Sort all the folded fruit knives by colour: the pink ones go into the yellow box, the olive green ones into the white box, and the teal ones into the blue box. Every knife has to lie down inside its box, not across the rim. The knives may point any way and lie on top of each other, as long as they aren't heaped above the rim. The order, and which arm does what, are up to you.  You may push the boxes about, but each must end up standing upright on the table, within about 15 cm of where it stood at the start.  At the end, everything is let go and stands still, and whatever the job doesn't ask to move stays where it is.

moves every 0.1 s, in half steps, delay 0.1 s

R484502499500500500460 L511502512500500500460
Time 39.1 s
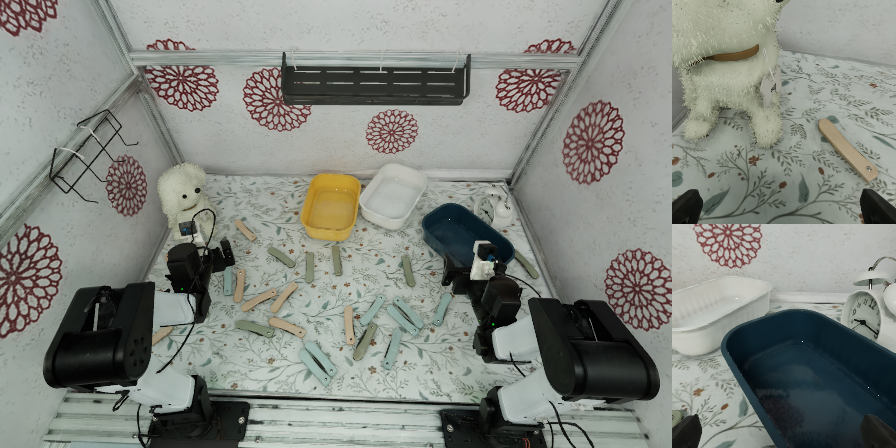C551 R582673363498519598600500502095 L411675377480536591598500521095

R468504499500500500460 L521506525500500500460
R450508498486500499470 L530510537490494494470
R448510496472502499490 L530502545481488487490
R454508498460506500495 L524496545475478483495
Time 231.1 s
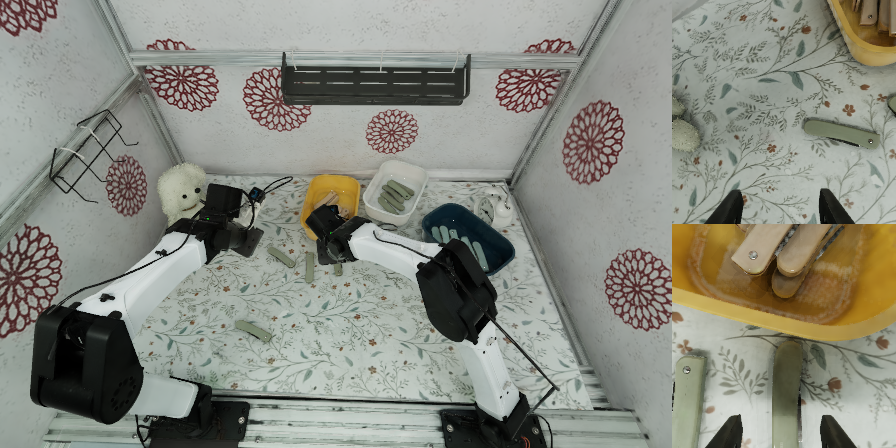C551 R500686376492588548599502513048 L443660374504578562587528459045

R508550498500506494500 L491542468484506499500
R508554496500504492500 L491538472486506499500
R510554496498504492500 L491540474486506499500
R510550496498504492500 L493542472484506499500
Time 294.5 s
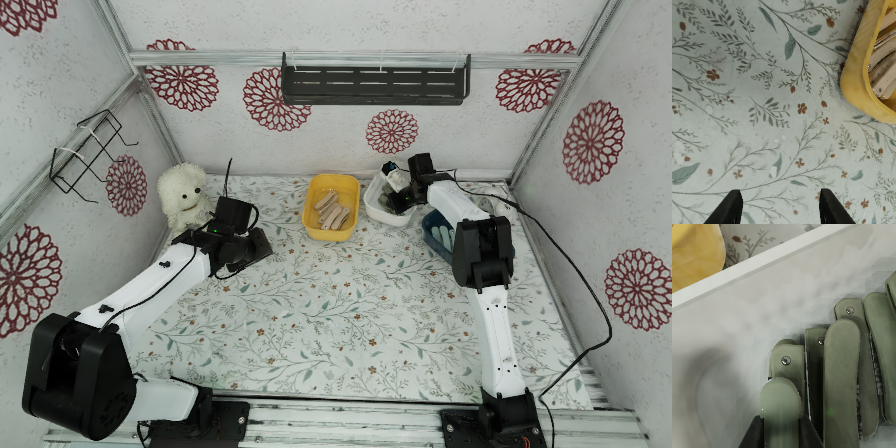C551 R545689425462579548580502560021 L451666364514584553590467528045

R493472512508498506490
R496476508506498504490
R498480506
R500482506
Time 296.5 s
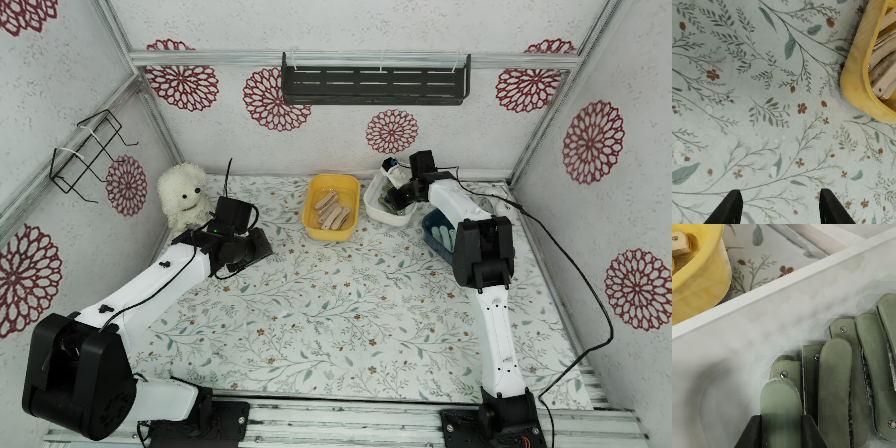C551 R544686427459576550579502561035 L451666364514584553590467528046

R507468488
R515452471500502498500
R522444455498504496500
R529452441496506492500
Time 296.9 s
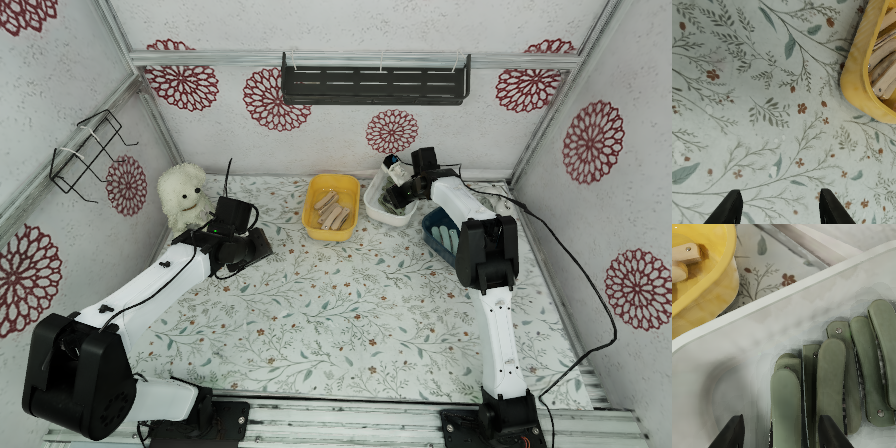C551 R544681424459576551579501561046 L451666364514584553590467528046

R533462434496508490500
R535480428495508488500
R537492428497508488500
R537496432499508488500
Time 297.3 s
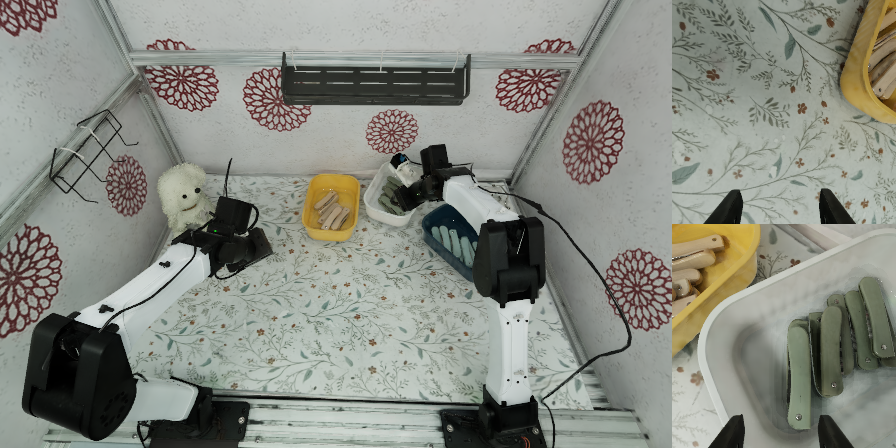C551 R548672412463578550581501559046 L451666364514584553590467528046

R539494436501510488500
R539490438503508488500
R537492438503508488500
R537494438503508486500
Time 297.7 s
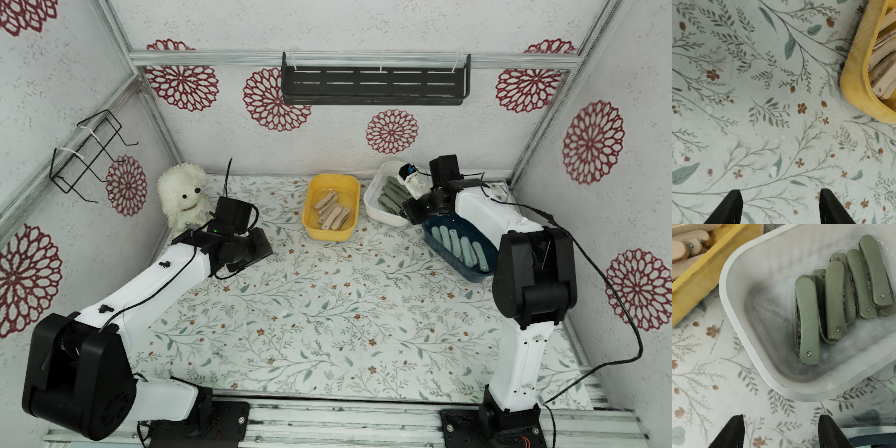C551 R553670399468580550583498556046 L451666364514584553590467528046

R537498436503508486500
R537502434501508486500
R537504434501510486500
R537504434501510486500
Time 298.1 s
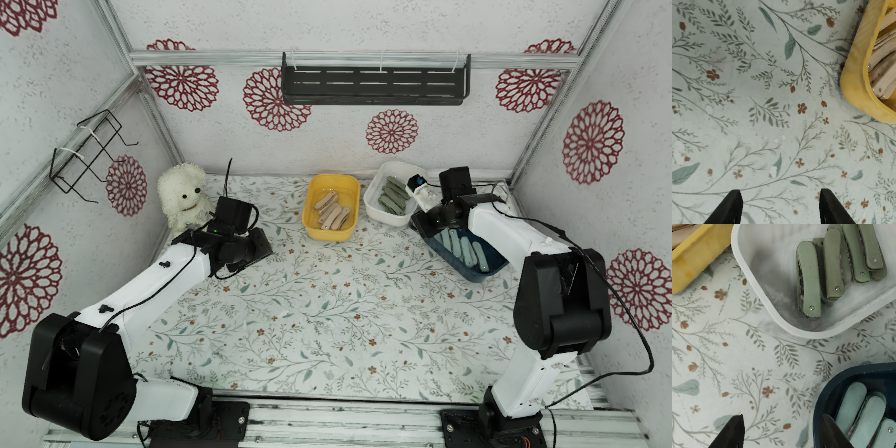C551 R557668388472581552584494554046 L451666364514584553590467528046

R537506434501510488500
R539506432499508488500
R539506432499510488500
R539508432499508486500
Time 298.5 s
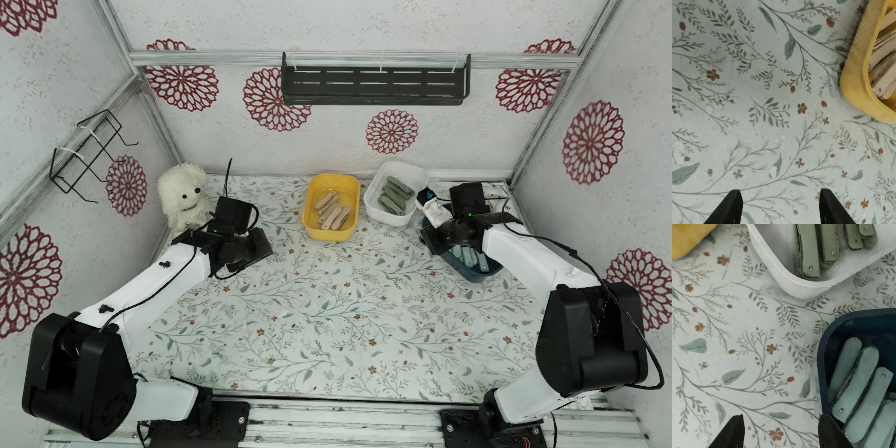C551 R562666374478581554586489550046 L451666364514584553590467528046

R537512428497508486500
R537514426495508486500
R539516422493510486500
R537520424491508486500
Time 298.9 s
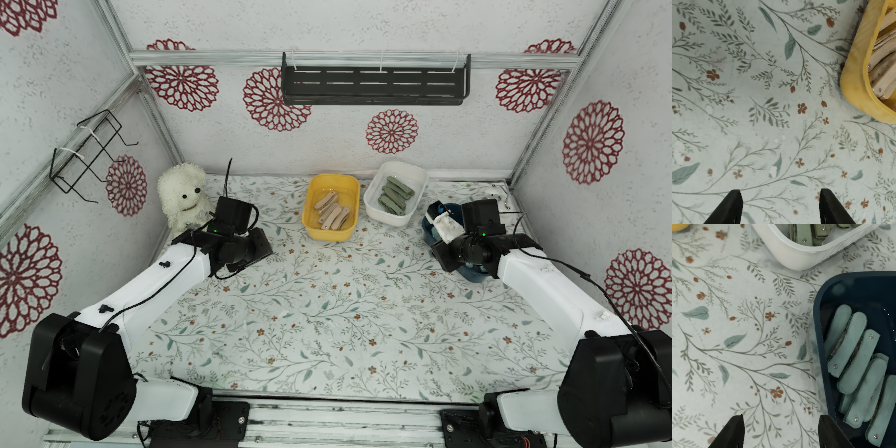C551 R566664362483580557587484547046 L451666364514584553590467528046

R535520432491508486500
R530524445489508488500
R522524463490506490500
R521524469490504490500
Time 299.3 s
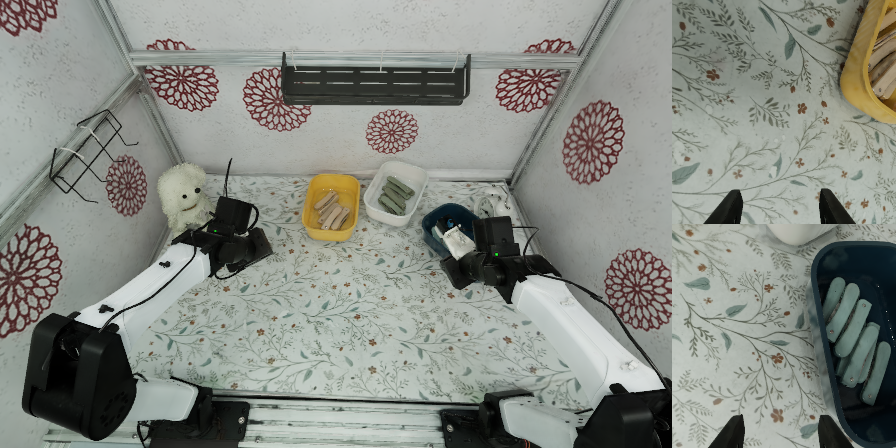C551 R569663352487580558587481545046 L451666364514584553590467528046

R519524471490504492500
R519524469490504492500
R517520471490504492500
R517520475490504492500
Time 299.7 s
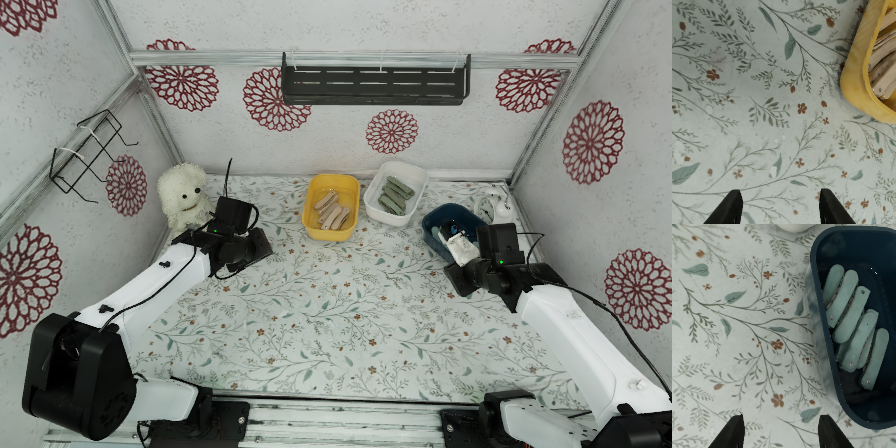C551 R571664348489581558588480544046 L451666364514584553590467528046

R517522475490504492500
R517524475490504492500
R515522477490502494500
R513520483492502494500
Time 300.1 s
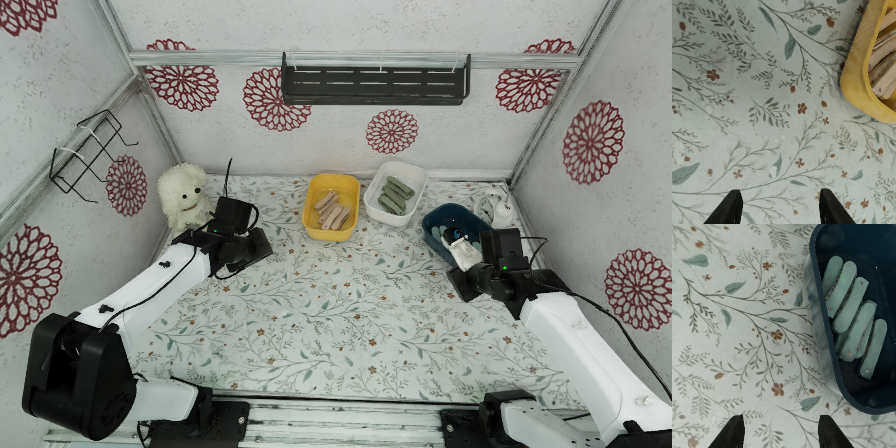C551 R572664345490581558588480543046 L451666364514584553590467528046

R512520489492502494500
R510522492490502494500
R508522494490502494500
R508520496492502494500
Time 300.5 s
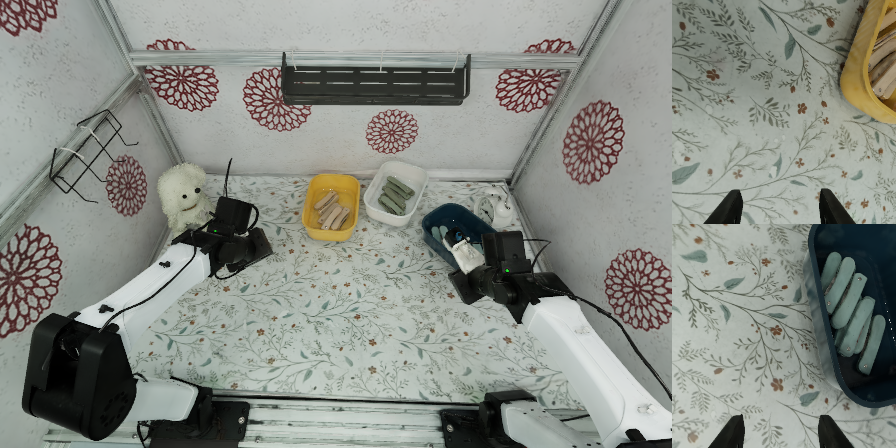C551 R573664344491581558588479543046 L451666364514584553590467528046

R508520496492502494500
R506520496492500496500
R504518496492500496500
R502512498
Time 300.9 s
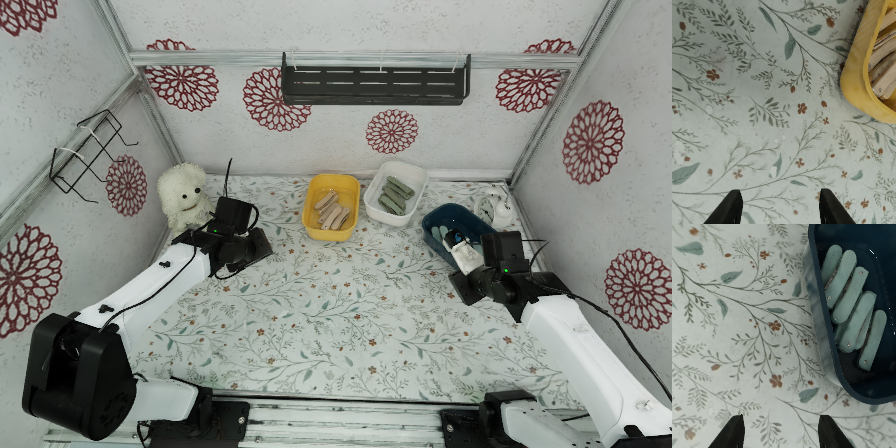C551 R573665344493583556588479543046 L451666364514584553590467528046

R502504500
hold
hold
hold
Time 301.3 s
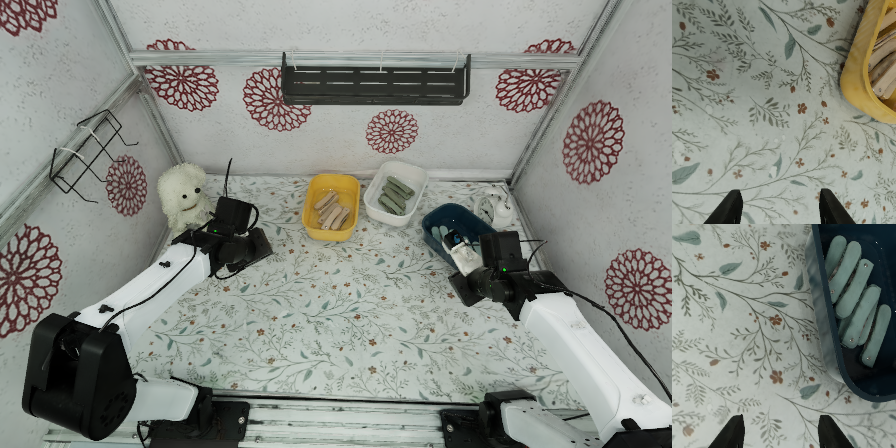C551 R574666343493584554588479543046 L451666364514584553590467528046

hold
hold
hold
hold
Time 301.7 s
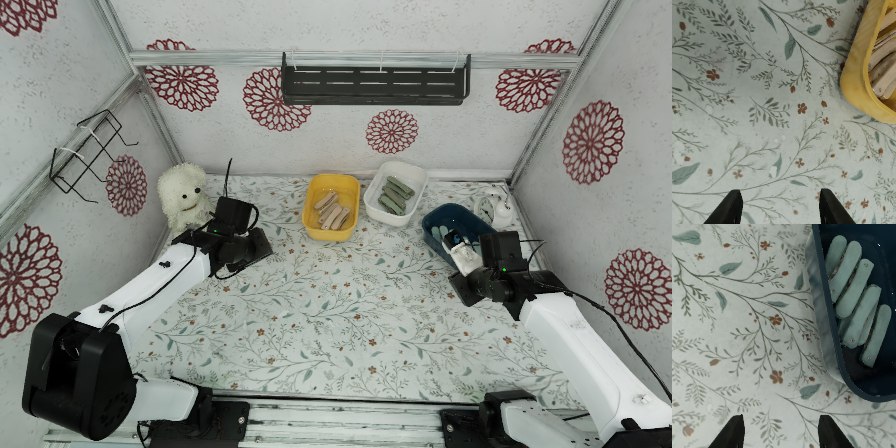C551 R574666343493584554588479543046 L451666364514584553590467528046

hold
hold
hold
hold
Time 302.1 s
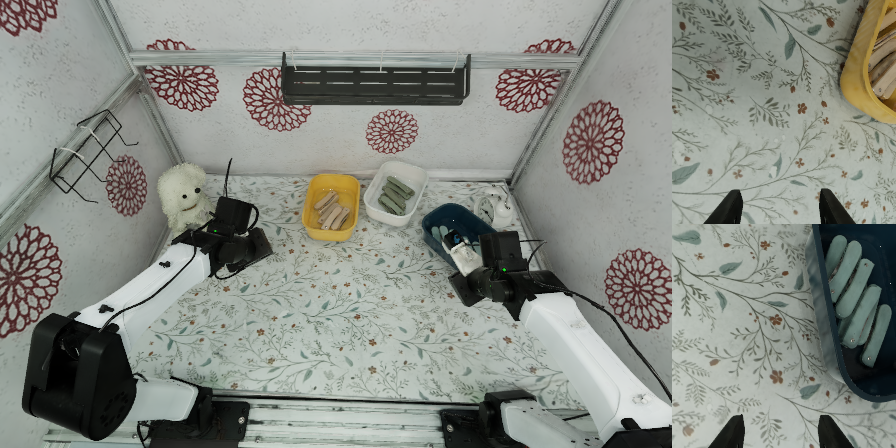C551 R574667343493584554588479543046 L451666364514584553590467528046

hold
hold
hold
hold
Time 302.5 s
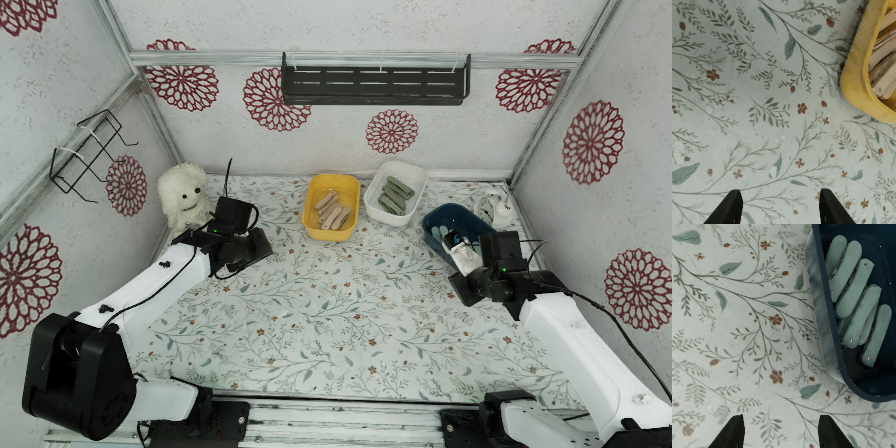C551 R574667343493584554588479543046 L451666364514584553590467528046

done
